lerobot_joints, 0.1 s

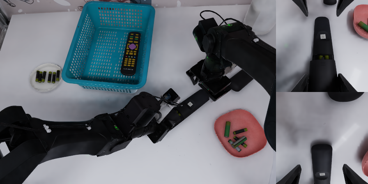R joints 18 120 95 -64 1 69, 378 -189 53, -1 0 -100, -79 -62 1, 71. L joints -51 109 52 16 2 -1, 288 -70 42, 44 -61 -66, -79 -61 3, 48. Camera 10 -15 724, 47 4 -88, 3 -100 -3
{"right_j1.pos": 17.5, "right_j2.pos": 120.4, "right_j3.pos": 94.6, "right_j4.pos": -64.3, "right_j5.pos": 1.0, "right_j6.pos": 68.5, "right_grip.pos": 82, "left_j1.pos": -51.0, "left_j2.pos": 108.5, "left_j3.pos": 52.3, "left_j4.pos": 15.6, "left_j5.pos": 1.6, "left_j6.pos": -1.4, "left_grip.pos": 55}

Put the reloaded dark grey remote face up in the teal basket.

{"right_j1.pos": 17.5, "right_j2.pos": 120.3, "right_j3.pos": 94.6, "right_j4.pos": -64.3, "right_j5.pos": 1.0, "right_j6.pos": 68.5, "right_grip.pos": 83, "left_j1.pos": -51.0, "left_j2.pos": 108.5, "left_j3.pos": 52.3, "left_j4.pos": 15.6, "left_j5.pos": 1.6, "left_j6.pos": -1.4, "left_grip.pos": 43}
